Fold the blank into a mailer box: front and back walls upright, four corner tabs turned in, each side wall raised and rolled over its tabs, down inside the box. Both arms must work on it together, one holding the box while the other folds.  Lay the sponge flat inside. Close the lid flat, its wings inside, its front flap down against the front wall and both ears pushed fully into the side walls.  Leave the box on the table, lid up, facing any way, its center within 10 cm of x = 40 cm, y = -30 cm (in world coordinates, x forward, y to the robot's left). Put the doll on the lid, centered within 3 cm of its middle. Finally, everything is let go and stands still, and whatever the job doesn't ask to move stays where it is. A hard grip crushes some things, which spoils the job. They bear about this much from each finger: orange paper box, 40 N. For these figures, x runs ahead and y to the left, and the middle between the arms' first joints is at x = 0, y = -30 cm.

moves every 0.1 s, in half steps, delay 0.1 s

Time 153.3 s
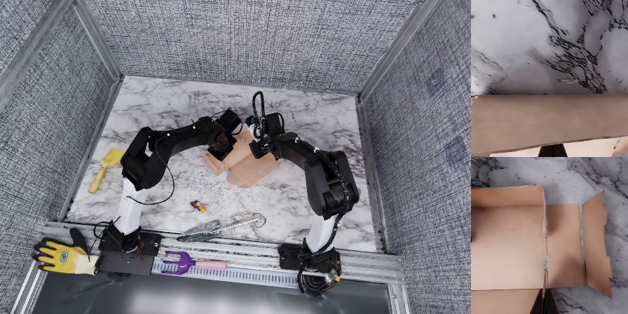C562 R516721381469586540580501559001 L489729377519596519564473571000

R501504498474498479500 L449594439469498529500
R501504498474498479500 L449594439469498529500
R503504499474498479500 L448594441469498529500
R503504499474498479500 L449594439469498529500
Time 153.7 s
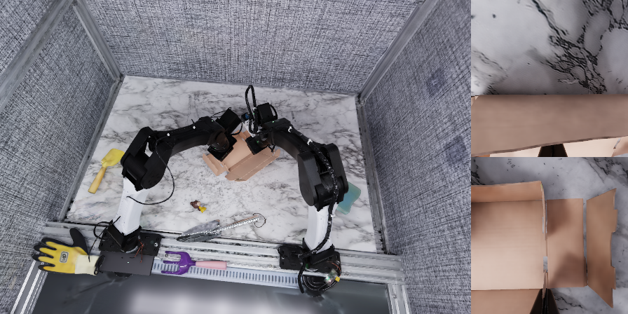C562 R515721382478594528580501559001 L489729377519596519564473571000

R503504499474498479500 L448594441469498529500
R503504497476498480500 L449594439469498529500
R503504497476498480500 L449594439469498529500
R503504497476498480500 L449594439469498529500
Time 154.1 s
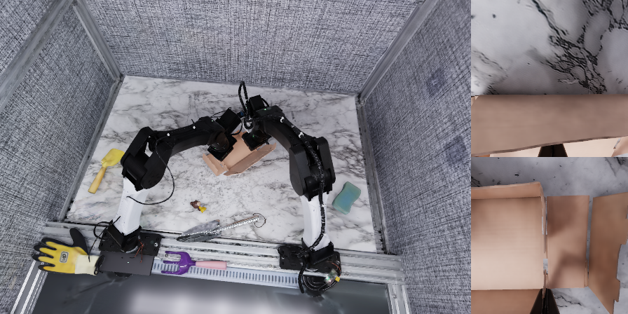C562 R514722383488598515580501560001 L489729377519596519564473571000

R503504497474498479500 L448594441469498529500
R503504497473500481500 L448594441469498529500
R504502495482500486500 L449594439469498529500
R505500493490500494500 L449594439469498529500
